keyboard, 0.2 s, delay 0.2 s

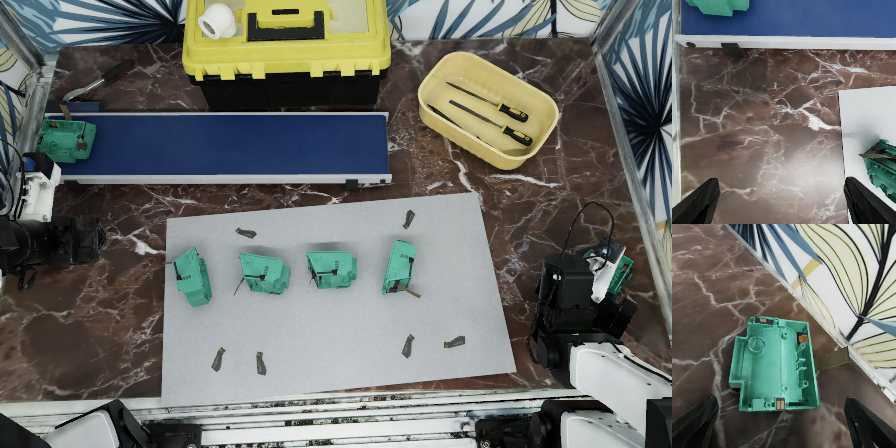R 421 829 242, 66 56 50, 72 -29 -62, 92. L -392 728 288, 1 91 42, 100 -1 1, 93. Camera 871, 0 92 39, 100 0 0

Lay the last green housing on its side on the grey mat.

R> d3 f4 w2 k1 x5 L> x1
